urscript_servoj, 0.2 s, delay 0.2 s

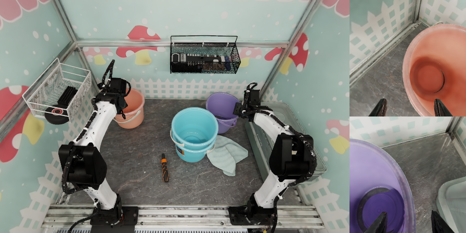R joints -1 103 80 -23 8 13, 496 -334 168, 70 -16 -70, -26 -96 -4, 51. L joints -4 97 93 -50 -29 -36, 438 359 243, 55 45 -70, 67 -74 5, 50. Camera -128 59 848, 64 -2 -77, 0 -100 2
servoj([-0.0090, 1.7933, 1.3988, -0.3995, 0.1423, 0.2320]) # right
rq_move(115) # right
servoj([-0.0768, 1.6925, 1.6259, -0.8642, -0.5080, -0.6349]) # left
rq_move(117) # left

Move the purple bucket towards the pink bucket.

servoj([-0.0476, 1.7355, 1.6487, -0.8569, -0.5188, -0.6479]) # left
rq_move(116) # left
